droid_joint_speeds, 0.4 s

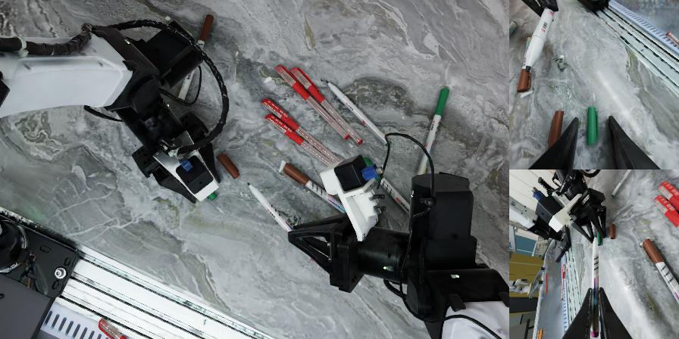R joints 27 88 33 -11 -56 -6, 179 -59 76, -16 85 -50, 63 -30 -71, 9. L joints -21 109 49 -37 51 100, 190 94 15, -37 -69 -63, -89 46 2, 39. Camera 145 -10 746, 13 6 -99, 41 -91 0

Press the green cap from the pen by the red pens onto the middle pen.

[0.00, 0.00, 0.00, 0.00, 0.00, 0.00, 1.00, 0.00, 0.00, -0.01, 0.01, 0.00, 0.00, 0.56]
